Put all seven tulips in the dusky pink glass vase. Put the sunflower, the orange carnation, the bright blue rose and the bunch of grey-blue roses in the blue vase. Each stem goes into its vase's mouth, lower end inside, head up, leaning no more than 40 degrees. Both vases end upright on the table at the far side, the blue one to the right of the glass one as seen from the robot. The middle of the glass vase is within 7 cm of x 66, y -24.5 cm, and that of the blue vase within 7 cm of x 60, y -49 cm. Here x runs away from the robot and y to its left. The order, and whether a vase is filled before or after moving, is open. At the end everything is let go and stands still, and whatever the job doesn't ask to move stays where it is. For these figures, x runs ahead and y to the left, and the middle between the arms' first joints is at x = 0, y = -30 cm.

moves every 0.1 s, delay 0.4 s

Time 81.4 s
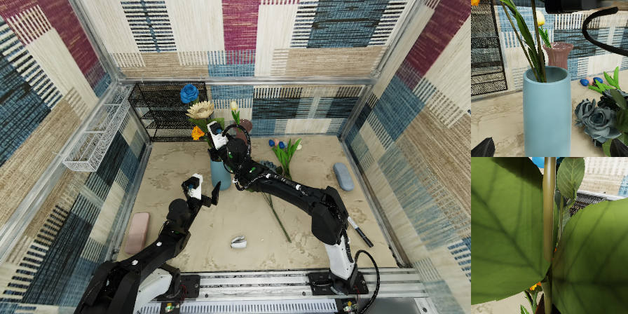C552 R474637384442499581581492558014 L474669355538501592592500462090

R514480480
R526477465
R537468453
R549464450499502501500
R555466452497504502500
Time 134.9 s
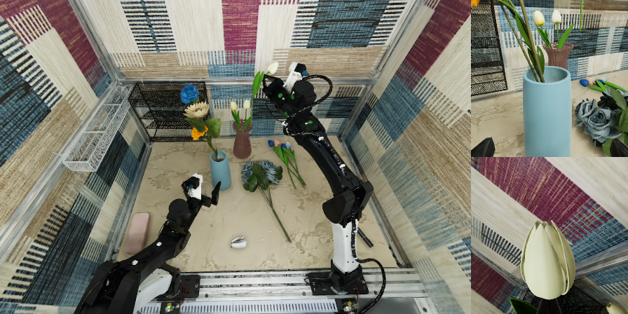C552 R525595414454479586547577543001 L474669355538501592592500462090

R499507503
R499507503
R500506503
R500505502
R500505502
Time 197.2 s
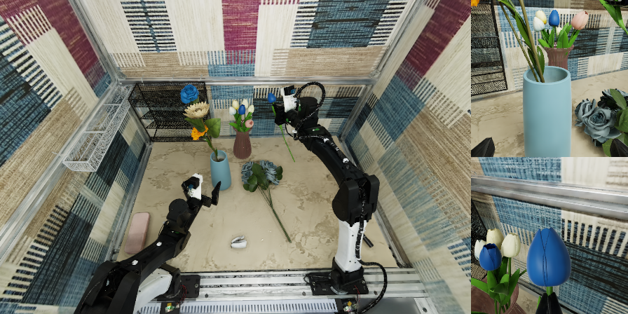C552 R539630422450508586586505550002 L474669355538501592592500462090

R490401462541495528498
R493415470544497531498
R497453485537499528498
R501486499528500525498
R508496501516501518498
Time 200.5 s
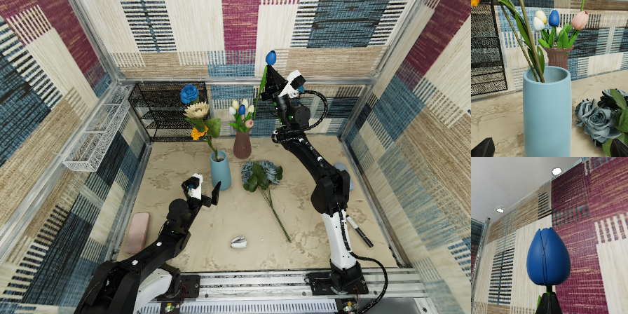C552 R527585410462422550578502563002 L474669355538501592592500462090

R504552513499483507499
R514558513501481509498
R514563516499483509499
R510565518496484507499
R497561518492488503499
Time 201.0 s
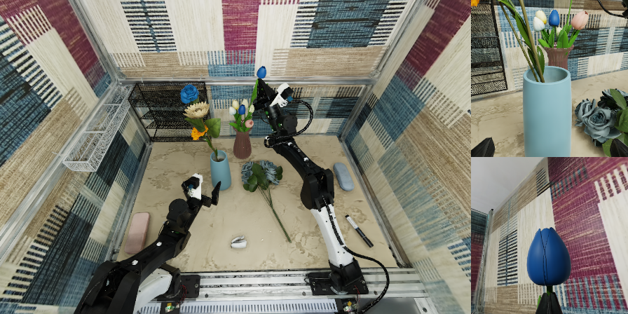C552 R521603419458424550570509571002 L474669355538501592592500462090

R487554516491491499498
R482545513493495495498
R479543512494497492498
R476543510495499489498
R473545509496500487498
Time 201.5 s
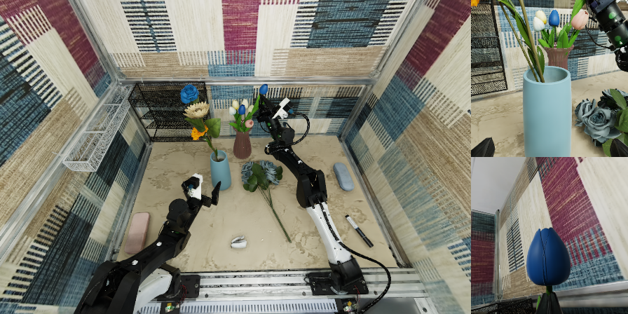C552 R525627427456425549556520581002 L474669355538501592592500462090

R474542507498501487498
R476544508497501488498
R482539508497501491498
R489530506498501494498
R493523505499501496498
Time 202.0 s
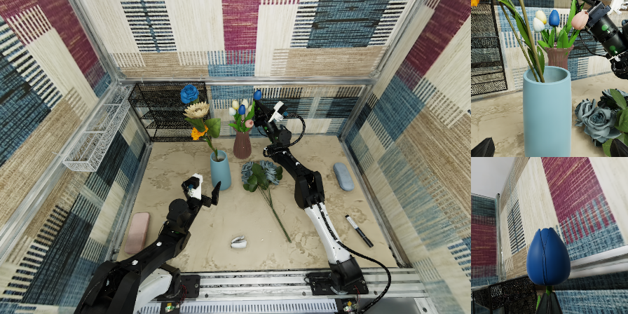C552 R519634429448431550556517581002 L474669355538501592592500462090

R495521504499501497498
R495521504499501497498
R495521504
R496520504
R498515503
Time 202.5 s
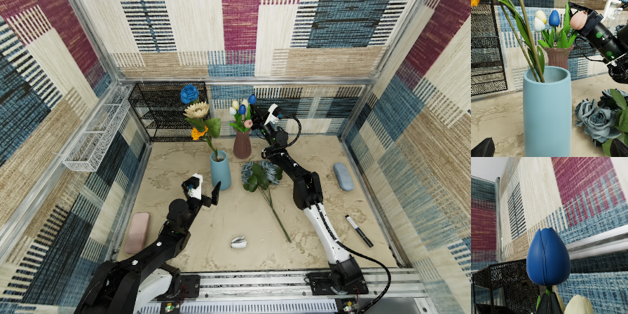C552 R516639429445434551557515581002 L474669355538501592592500462090

R500505501
R502496499
R502494498
R502494498
R501494498
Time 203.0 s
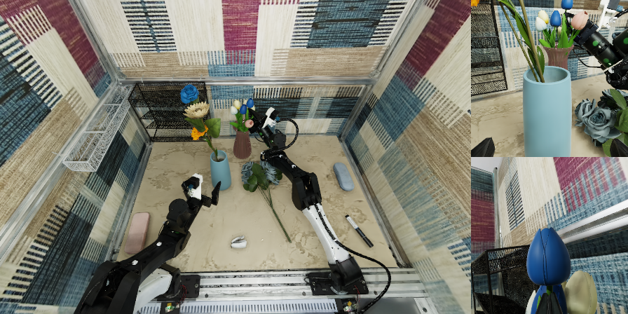C552 R514645431443437553557516580002 L474669355538501592592500462090

R501494498
R501494498
R501494498
R501494498
R501495498
R502493498501500501540
R502492498501500501540
R501490498501499501529
R501487499
R508485495
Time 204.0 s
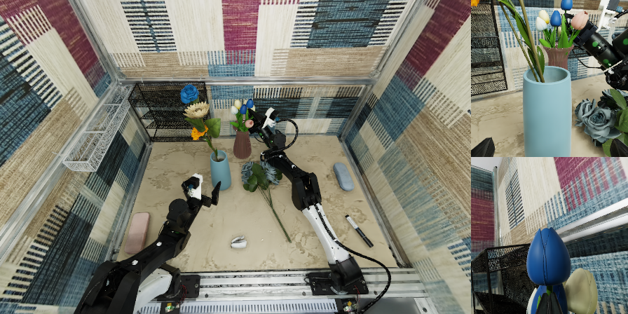C552 R514646431443437553558515580008 L474669355538501592592500462090

R514491493
R529490486496499499500
R546471474
R559454461503499501500
R564446453506499502500
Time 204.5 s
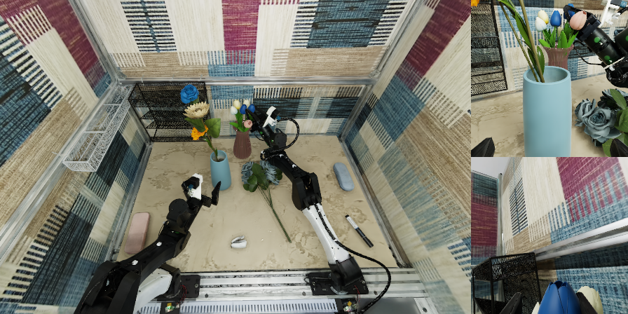C552 R514645430443437553558515580043 L474669355538501592592500462090

R551465446498498495500
R535487442488498489500
R516514441477498480500
R505527442471499475500
R498537449468499472500 L502504508499500500500
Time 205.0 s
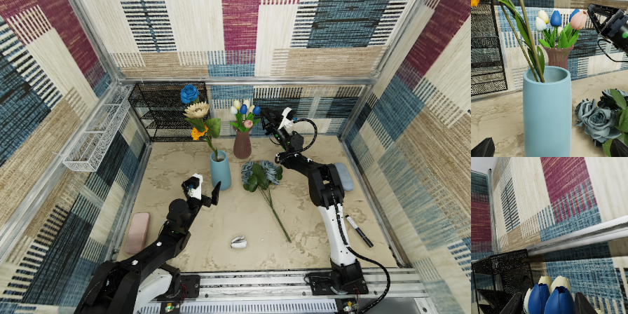C552 R535638419443442558561517577043 L474669355538501592592500462090

R496548454465500471500 L504508517498501500500
R496559459463501471500 L507513532497502501500
R496569459460501471500 L509509542498504501500
R498574457459502471500 L512500546501504500500
R501576453458503470500 L515494543502504499500
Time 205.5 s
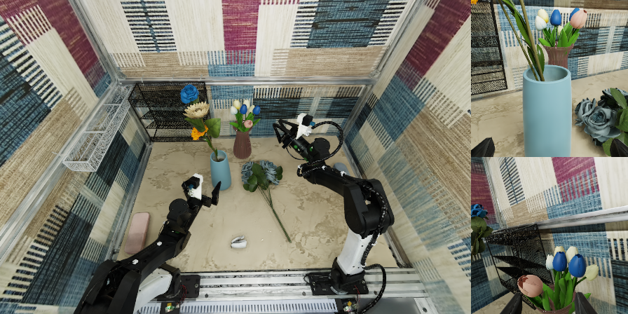C552 R541638397434472569566521572043 L474671355538503592592500462090

R504576447457504468500 L517490539504504499500
R506571443457504467500 L517490537504503499500
R509565438457504466500 L515492531503502499500
R512562433457505465500 L513493525503501499500
R515563428456505463500 L508494515
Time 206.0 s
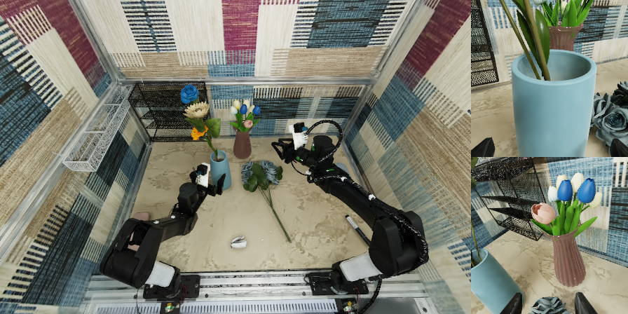C552 R540655379436529571576524560043 L479678373540511591592499460090

R518564425455506462500 L506496507
R521567425453507461500 L504496503
R523568423452508460500 L503495502
R524558429457508465500 L503495502
R524545437464508469500 L503495502
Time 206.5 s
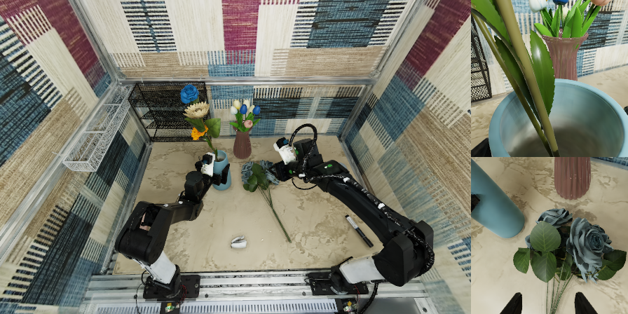C552 R538669358458577548585516550043 L482677382541509591591499459090

R523527455475507478500 L502496502
R519514469484506486500 L501497502
R516507480490505491500
R512504484492504494500
R510504486493503495500
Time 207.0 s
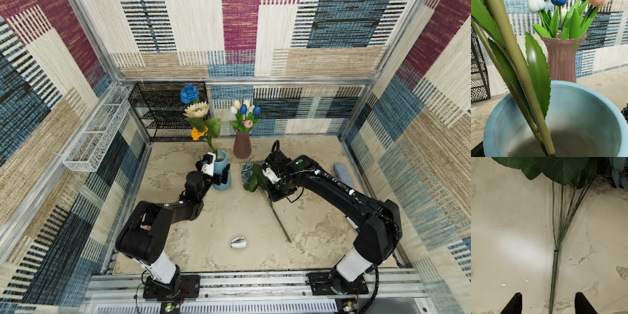C552 R539687340489599512590504543043 L483676382541509591591499459090

R509504487493503495500
R508504489494502496500
R506504491496502497500
R503504495497501498500
R501503497
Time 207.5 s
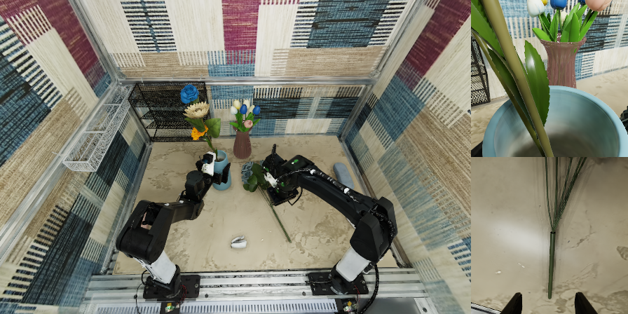C552 R542688336496600505592501540043 L483676382541507591591499459090

R500503498
R500502499
hold
hold
R500500500500499500485 L500500500500500500460
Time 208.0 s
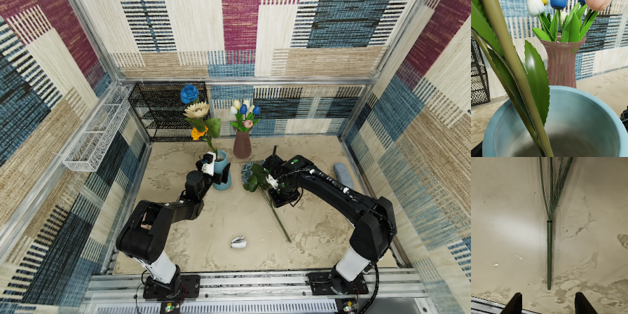C552 R544689333500600501593500538043 L483676382541507591591499459090

R500501500500499500485 L500500500500500500460
R500501500500499500491 L500500500500500501460
L500500500500500501460
L500500500500500500460
hold
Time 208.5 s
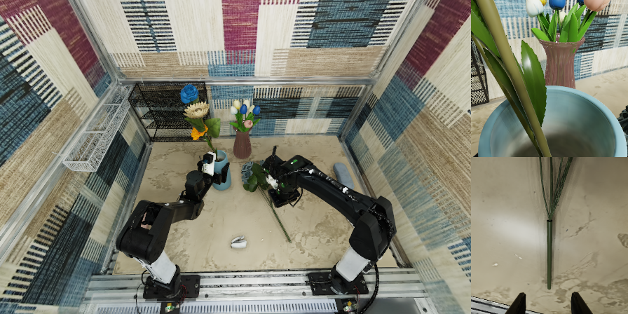C552 R544689333500600501593500538033 L483676382542507591591499458078

L501491500
L501483499
L501465499
L500447497
R501505499 L500426496
R502509497 L501406497507500498490
R505516495 L510388499512502496490
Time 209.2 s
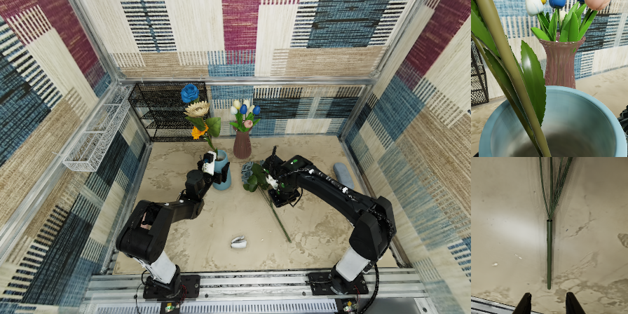C552 R544689333500600501592500538028 L483676383542509590591499458078

R505518494 L519379500515504495490
R505518495503500502500 L541394500516508495490
R505515496505501503500 L559415499515511494490
R504514498505501504500 L571439503513512494490
R503514498505501504500 L576458510511512495490
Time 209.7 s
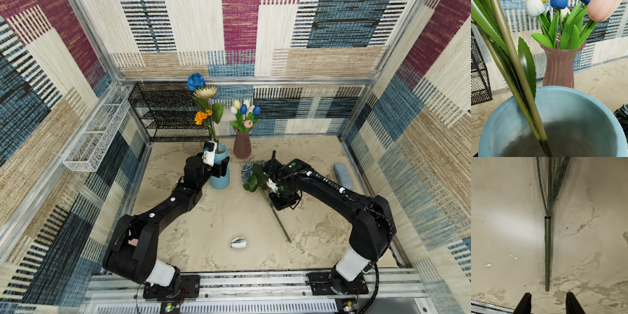C552 R545694331502600498592499539028 L484664384541523588591497458078

R502512500505501504500 L572466520510509495490
R501510501505501504500 L568461526512506493490
R499502504505501504500 L564448533515503491490
R498496506504501504500 L563443536516502490490
R497493507504501503500 L560448538515501490490
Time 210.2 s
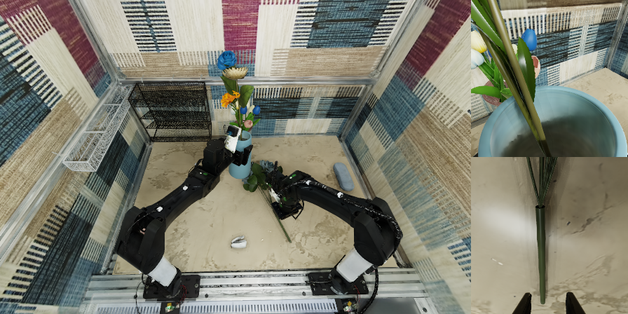C552 R549705326503600497592498539028 L512652385555522580583498444078

R498492505503500502500 L558452538515501489490
R499492504503500502500 L550462538514501490490
R499492504503501502500 L544472538512500491490
R499493503503501502500 L534487532510500492490
R499495503 L526502527508500493490
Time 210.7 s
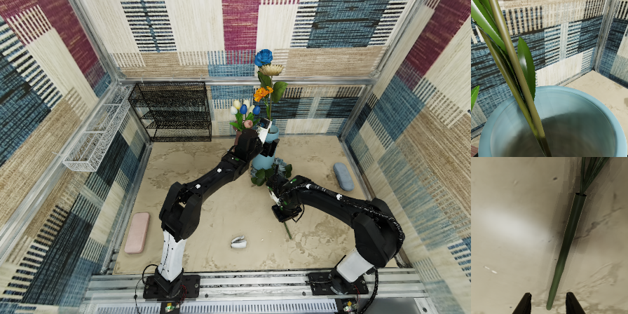C552 R549708326502600498592499539028 L540656400561522577579499438078

R499498502 L515516515506500495490
L508529507504500497490
L504540502
L502554501
L502557501497500503490
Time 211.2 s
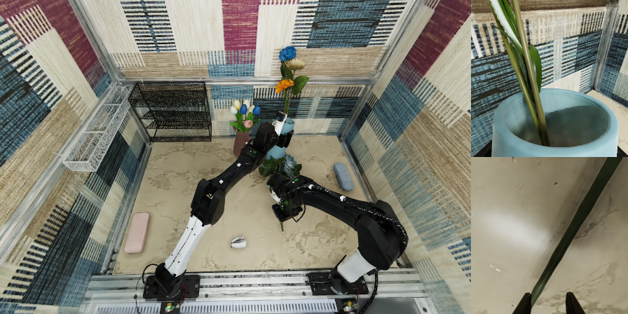C552 R549706326500600501592500539028 L557658415563512577578499437078

L502562501494500505490
L502565501491500507490
L502567502490500509490
L502567502488500510490
L502567502487500510490
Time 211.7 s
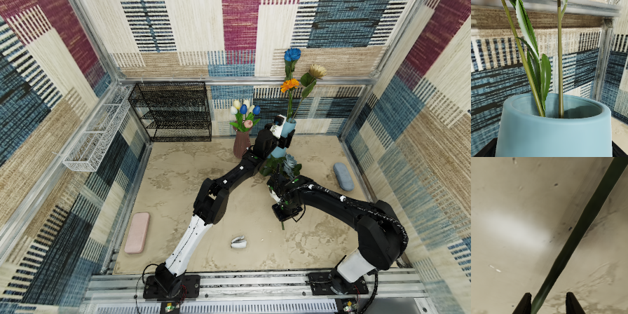C552 R549706327500600501592500539028 L558658416563496578578499437078

L502568502487500511490
L502568502487500511490
L502568502487500511490
L502566502486500511490
L502565502486500511490
